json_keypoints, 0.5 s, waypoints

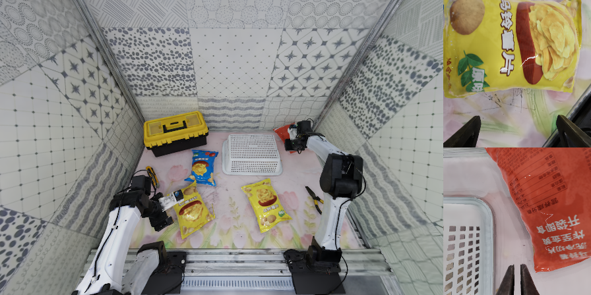R 553 -341 67, 50 1 -87, 0 -100 -1, 6. L 165 290 104, 16 -24 -96, -86 -51 -2, 86. Camera -41 61 799, 63 0 -78, 0 -100 0
{"right": {"points": [493.2, -343.0, 170.5, 553.2, -328.1, 66.7, 553.2, -354.4, 66.3]}, "left": {"points": [145.1, 318.1, 219.2, 119.3, 262.3, 103.3, 210.3, 316.7, 105.4]}}

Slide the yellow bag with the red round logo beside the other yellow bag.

{"right": {"points": [496.8, -344.7, 172.1, 560.5, -331.6, 70.4, 560.2, -357.8, 70.2]}, "left": {"points": [142.6, 316.3, 218.4, 114.0, 259.0, 103.9, 205.4, 312.7, 103.3]}}
